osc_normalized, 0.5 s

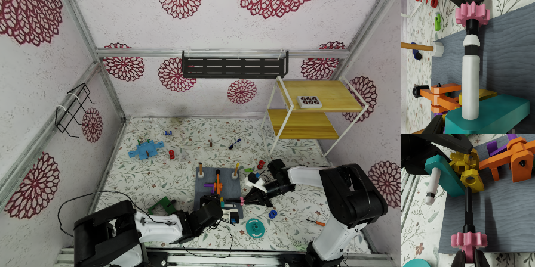R 220 -107 51, -22 84 -50, 92 0 -39, 12. L 209 21 66, 67 -45 -59, -66 1 -75, 39. Camera -74 76 833, 65 2 -76, 2 -100 -1

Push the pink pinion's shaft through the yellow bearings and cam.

[0.000, 0.000, 0.000, 0.000, 0.000, 0.000, 1.00, -0.011, 0.014, -0.074, 0.024, 0.014, -0.002, 1.00]
